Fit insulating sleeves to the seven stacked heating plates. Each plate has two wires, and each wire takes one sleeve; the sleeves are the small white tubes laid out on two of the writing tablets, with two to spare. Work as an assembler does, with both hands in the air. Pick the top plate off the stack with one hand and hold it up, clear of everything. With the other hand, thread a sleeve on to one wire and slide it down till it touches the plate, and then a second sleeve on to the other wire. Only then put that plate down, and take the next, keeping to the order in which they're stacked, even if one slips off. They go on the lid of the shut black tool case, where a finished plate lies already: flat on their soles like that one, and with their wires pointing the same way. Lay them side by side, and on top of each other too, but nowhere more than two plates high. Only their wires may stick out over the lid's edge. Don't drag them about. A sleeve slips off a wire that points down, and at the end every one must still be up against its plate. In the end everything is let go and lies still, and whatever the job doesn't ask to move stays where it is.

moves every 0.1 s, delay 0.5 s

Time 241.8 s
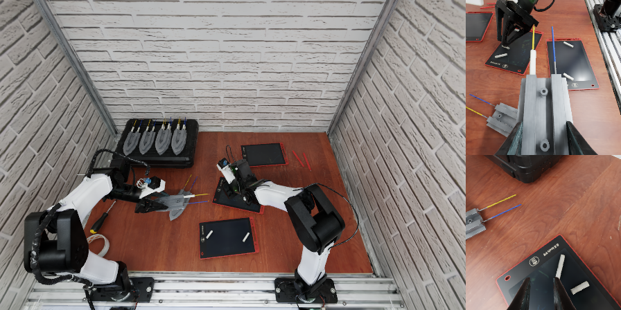C551 R493711383456569557580501560021 L443691349582557505507499400042

R505510509504509500500
R506509507503509500500
R505507507503508500500
R505506506503507500500
R506507506503507499500
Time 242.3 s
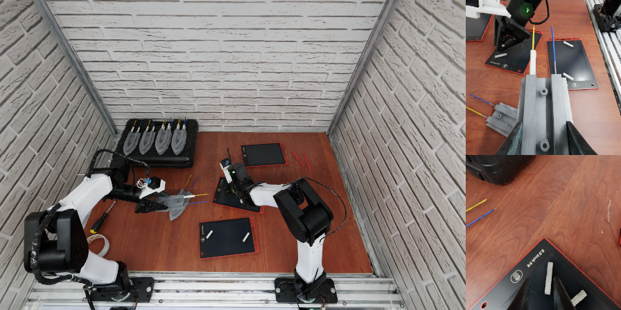C551 R494716386462568563586501550021 L443691349582557505507499400042

R506507505503507499500
R506504504503505499500
R505502504503504499500
R505499504503504499500
R505499504503504499500
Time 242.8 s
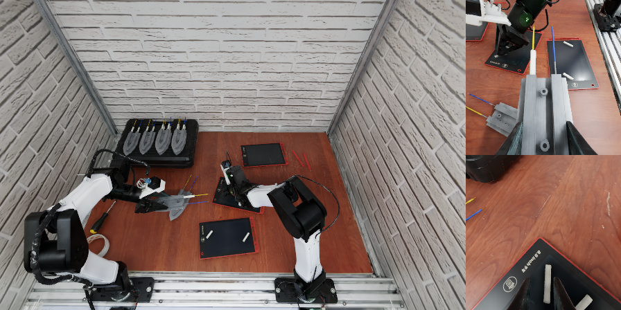C551 R494720388466567566589502545021 L443691349582557505507499400042

R505500503502503499500
R505500503502503499500
R505500503501502499500
R504501502
R503501501
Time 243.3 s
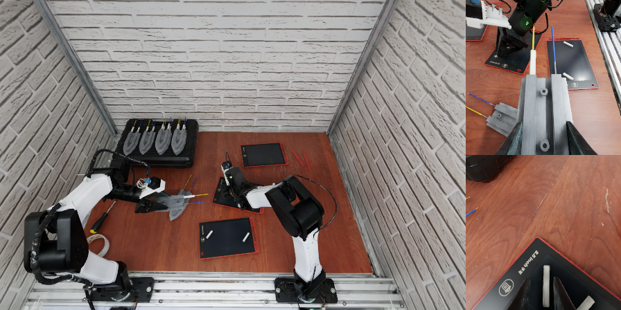C551 R494721388467567567591502542021 L443691349582557505507499400042

R502501501
hold
hold
hold
hold
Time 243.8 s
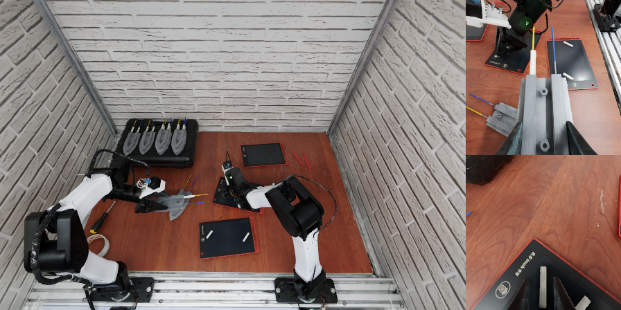C551 R495721389469566569591500541021 L443691349582557505507499400042

R500502499
R500505499500501500500
R500507498
R500509499
R500508499
R499505500
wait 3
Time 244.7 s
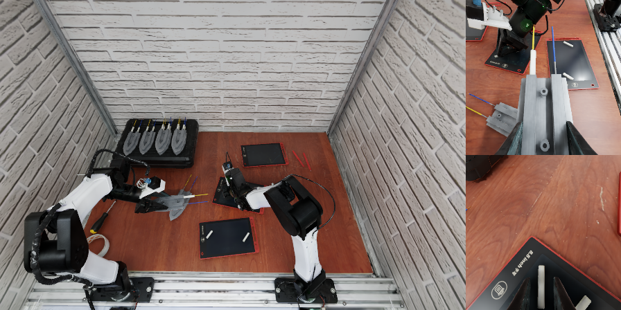C551 R496723388470566569592500540021 L443691349582557505507499400042

hold
R500502499500500500492
R500503499500500500492
R500503499500500499482
R500503499500500499486
